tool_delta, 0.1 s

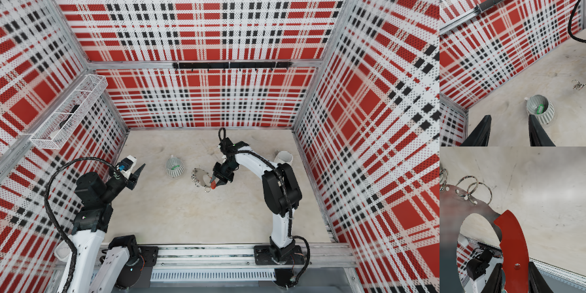R -30 769 410, -54 81 -21, 82 45 -35, 29. L -327 581 397, 36 15 92, 82 42 -39, 42. Camera 875, -1 77 64, 100 1 0

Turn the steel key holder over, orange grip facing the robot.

R490477486513489504471 L503535512490512511503
